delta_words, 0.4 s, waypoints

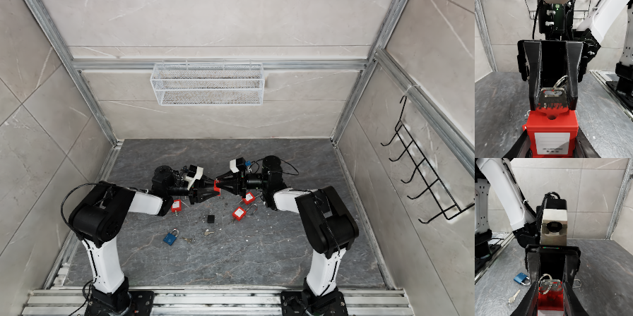R -60 660 453, -100 1 -2, -2 -1 100, 22. L -77 701 452, 100 1 -1, -1 -3 -100, 38. Camera 880, 0 76 65, 100 0 0

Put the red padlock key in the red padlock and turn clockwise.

R left 1 down 6 tipnear 2 tipright 2 close 10 L left 1 up 7 away 1 tipaway 2 tipright 1 close 38
